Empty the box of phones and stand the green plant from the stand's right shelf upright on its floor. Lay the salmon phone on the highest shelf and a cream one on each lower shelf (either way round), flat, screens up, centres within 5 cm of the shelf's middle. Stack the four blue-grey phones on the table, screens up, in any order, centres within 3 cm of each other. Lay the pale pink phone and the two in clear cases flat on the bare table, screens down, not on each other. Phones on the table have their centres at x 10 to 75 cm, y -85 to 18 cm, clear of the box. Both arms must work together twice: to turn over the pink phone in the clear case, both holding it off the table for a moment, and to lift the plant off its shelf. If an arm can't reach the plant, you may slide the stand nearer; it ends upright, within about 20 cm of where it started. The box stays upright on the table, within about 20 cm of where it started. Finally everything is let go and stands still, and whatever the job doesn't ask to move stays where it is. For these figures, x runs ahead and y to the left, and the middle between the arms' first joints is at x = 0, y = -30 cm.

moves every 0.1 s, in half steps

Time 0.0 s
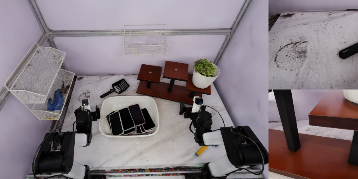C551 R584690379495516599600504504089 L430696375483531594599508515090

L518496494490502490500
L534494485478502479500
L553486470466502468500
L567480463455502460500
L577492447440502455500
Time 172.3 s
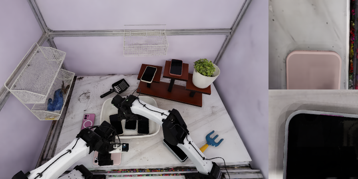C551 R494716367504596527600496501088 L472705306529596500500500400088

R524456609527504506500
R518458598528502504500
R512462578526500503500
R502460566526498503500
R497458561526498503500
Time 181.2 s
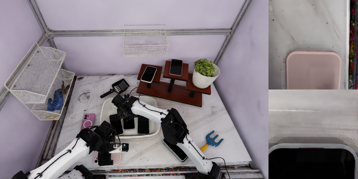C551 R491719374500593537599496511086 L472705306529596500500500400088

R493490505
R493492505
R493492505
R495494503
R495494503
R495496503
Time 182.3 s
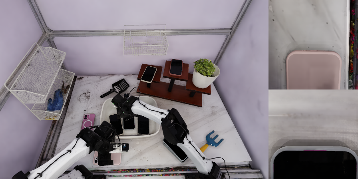C551 R490718374498592538599497511086 L472705306529596500500500400088

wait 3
R502504500500500500495
R502508500500500500495
R502508500
R504510499
R505512497498500498482
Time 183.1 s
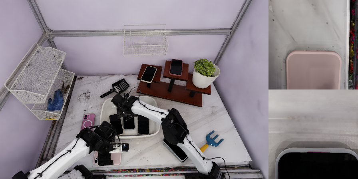C551 R490717375497592539599498511078 L472705306529596500500500400088

R507512495498500498482
R505512495498500498489
R505512495497500497489
R505512495497500497489
R509486496
R511460496
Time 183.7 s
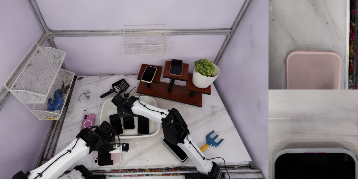C551 R490717375498592539599498511075 L472705306529596500500500400088

R528416485497494497490
R541372478496488501490
R573358456497478503490
R598362433497468505490
R621392419499462506490
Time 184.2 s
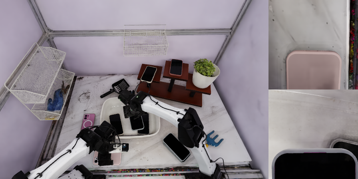C551 R504698364496594535598496521075 L472705306529596500500500400088

R615416422502458509490
R604432426508456512490
R595434426511454515490
R594440424513454515490
R596446422513456515490
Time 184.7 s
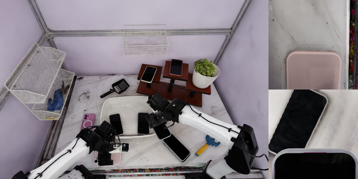C551 R531684345484592535591499542075 L472705306529596500500500400088

R597478418510456510490
R596508414505456505490
R580562421497458497490
R564598430491460494490
R530618457491468494490
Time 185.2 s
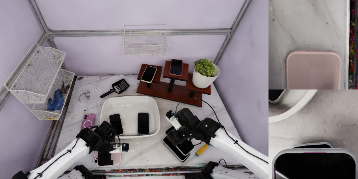C551 R554693327479593531580498559075 L472705306529596500500500400088

R504616482494476501490
R480576508502484509490
R471544522508490512490
R468514528510494512490
R470504524506494511490
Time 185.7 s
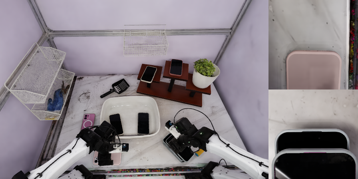C551 R555708325479594528576498564075 L472705306529596500500500400088

R478504518502496509490
R483506511501496506490
R484512507499496506490
R487516505499496506490
R487518505499496506490
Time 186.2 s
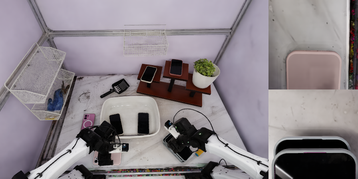C551 R554709326477593530576498565075 L472705306529596500500500400088

R485518505499496506490
R487518505497496503490
R489516504497496503490
R489516502495496503490
R490516500495496503490
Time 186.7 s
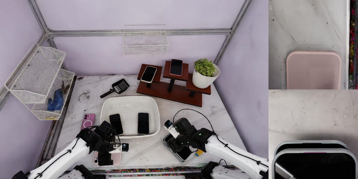C551 R554709326476592531576498565075 L472705306529596500500500400088

R490516500493496503490
R490516500494496501490
R492514498496496501490
R493512496496496501490
R495512495496496501490
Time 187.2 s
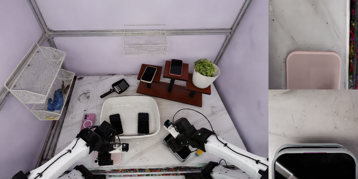C551 R553709327476592532576498565075 L472705306529596500500500400088

R495512495496498501490
R495512495496498501490
R495512495
R495512495
R495512495
R497512495
R497512495
R497510495
R495512495496498501515
R495512495496498501515
R497508495496498501511
R498494500
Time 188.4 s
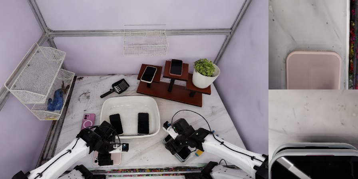C551 R553713326476593528575499566088 L472705306529596500500500400088

R497488503
R497488503
R499444506
R499400506500504500500
R467384540492526500500
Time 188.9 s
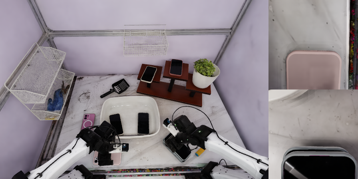C551 R551702329473591531576500565088 L472705306529596500500500400088

R441398565480550498500
R415450580469568493500
R401490583463578490500
R399510583466584487500
R395510588470588486500
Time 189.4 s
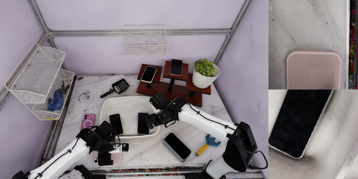C551 R527691348483596524594509534088 L472705306529596500500500400088

R408540575476584480500
R429572554475578474500
R476596517479556475500
R506602499486536479500
R527568487494522482500
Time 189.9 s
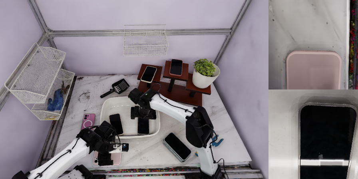C551 R513703358496599515600504500088 L472705306529596500500500400088

R522538494499512487500
R512520502502508490500
R512518501502506490500
R515520499500504490500
R515520497501504488500
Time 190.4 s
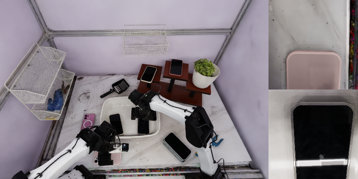C551 R513705358497599516600503497088 L472705306529596500500500400088

R513518497500502490500
R509516496498502491500
R507514495497500493500
R505508497
hold
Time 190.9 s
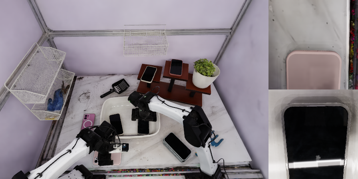C551 R514707358501599516600500496088 L472705306529596500500500400088

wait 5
R498496500
R498496502
R498496502
R498496502
R497524493
R499550485502500502500
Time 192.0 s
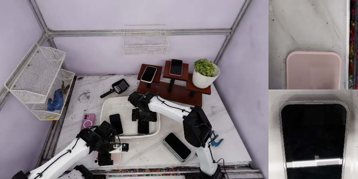C551 R515709357502599515600498496088 L472705306529596500500500400088

R501560484
R498550491
R491530506507502506500
R487528512507502506500
R494524507505502503500
